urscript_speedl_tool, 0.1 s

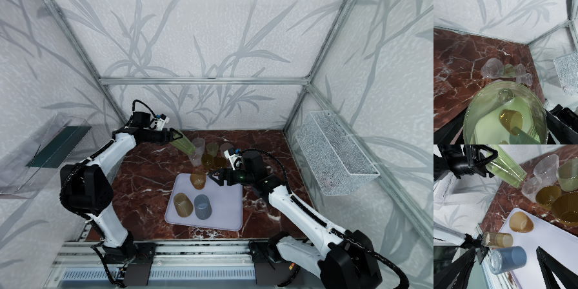R 7 585 314, -82 46 33, 57 68 46, 94. L -211 579 523, 70 58 42, 70 -65 -29, 82. Camera 799, 0 77 64, 100 0 0

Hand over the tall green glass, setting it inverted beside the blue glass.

speedl(in_tool([0.101, 0.023, -0.024, 0.26, 0.31, 0.60]), a=5) # right
rq_move(0) # right
speedl(in_tool([-0.072, 0.076, 0.022, -0.38, 0.22, -0.58]), a=5) # left
rq_move(71) # left
